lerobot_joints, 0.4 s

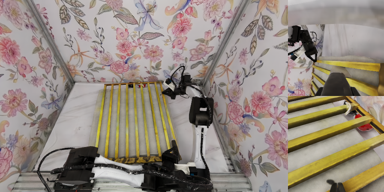R joints -3 141 116 -37 -56 -57, 558 -199 98, 31 81 -49, 93 -36 0, 0. L joints -94 115 80 -4 -56 37, 103 -201 169, 80 -49 -35, -45 -10 -89, 33. Camera -126 -41 842, 66 -1 -75, 0 -100 1
{"right_j1.pos": -3.5, "right_j2.pos": 141.0, "right_j3.pos": 116.0, "right_j4.pos": -36.9, "right_j5.pos": -56.4, "right_j6.pos": -57.5, "right_grip.pos": 0, "left_j1.pos": -94.1, "left_j2.pos": 114.7, "left_j3.pos": 80.1, "left_j4.pos": -3.9, "left_j5.pos": -55.7, "left_j6.pos": 37.2, "left_grip.pos": 36}

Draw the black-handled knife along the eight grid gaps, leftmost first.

{"right_j1.pos": -3.1, "right_j2.pos": 141.7, "right_j3.pos": 115.5, "right_j4.pos": -37.7, "right_j5.pos": -53.0, "right_j6.pos": -57.7, "right_grip.pos": 0, "left_j1.pos": -99.5, "left_j2.pos": 119.9, "left_j3.pos": 89.1, "left_j4.pos": -23.3, "left_j5.pos": -58.5, "left_j6.pos": 23.6, "left_grip.pos": 0}
